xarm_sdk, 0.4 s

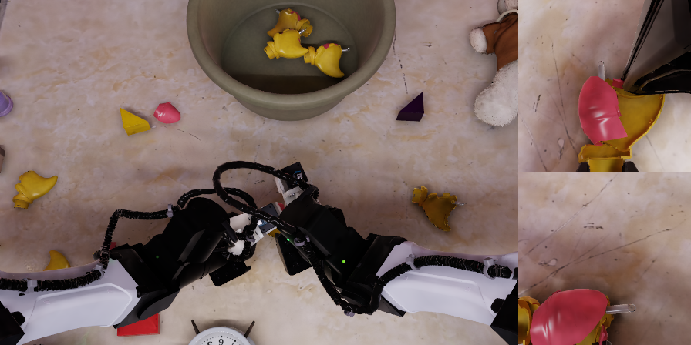R 252 -14 26, 53 37 -77, 45 -89 -12, 3. L 241 52 34, 50 -50 -71, -84 -48 -26, 22. Camera -7 -1 850, 39 4 -92, 2 -100 -4
right.set_servo_cartesian([252.3, -14.0, 26.4, -171.3, -39.3, 21.2])
right.set_gripper_position(29)
left.set_servo_cartesian([240.7, 52.1, 33.6, -159.9, -41.3, -74.1])
left.set_gripper_position(194)

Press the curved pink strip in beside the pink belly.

right.set_servo_cartesian([249.3, -15.1, 19.8, -171.9, -38.3, 21.5])
right.set_gripper_position(0)
left.set_servo_cartesian([239.6, 52.3, 33.8, -160.5, -41.3, -73.6])
left.set_gripper_position(149)
